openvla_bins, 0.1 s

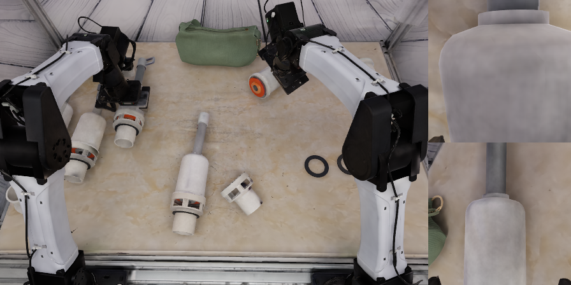R 187 -202 770, 12 -5 99, 58 82 -3, 85. L -243 -100 788, 3 39 92, 100 1 -3, 85. Camera 695, -1 -47 -88

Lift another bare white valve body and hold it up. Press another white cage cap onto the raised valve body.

128 128 128 128 128 128 255 128 128 128 128 129 127 255
